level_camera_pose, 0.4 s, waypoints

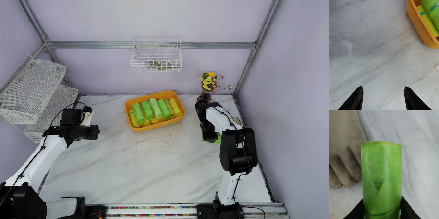R 247 793 456, 32 95 0, -7 2 -100, 41. L -356 716 447, 4 83 56, 100 0 -8, 58. Camera 883, 0 77 63, 100 0 0
R562698364532595500493502400041 L411679362504583556600500492058

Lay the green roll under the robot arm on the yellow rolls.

R550681376531590530554509416015
